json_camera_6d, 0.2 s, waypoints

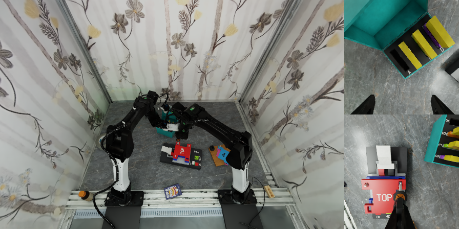R 40 126 820, -22 57 79, 19 -77 61, 8. L -107 42 937, 17 44 88, 49 74 -46, 78. Camera 908, 0 -63 -78
{"right": {"position": [0.040, 0.126, 0.820], "rotation": [-0.957, -0.285, -0.062, 0.189, -0.768, 0.612], "gripper": 0.008}, "left": {"position": [-0.107, 0.042, 0.937], "rotation": [0.855, -0.512, 0.087, 0.490, 0.739, -0.462], "gripper": 0.078}}

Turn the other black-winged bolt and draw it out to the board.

{"right": {"position": [0.045, 0.115, 0.805], "rotation": [-0.958, -0.279, -0.059, 0.187, -0.770, 0.611], "gripper": 0.000}, "left": {"position": [-0.106, 0.042, 0.937], "rotation": [0.854, -0.512, 0.091, 0.493, 0.739, -0.459], "gripper": 0.078}}
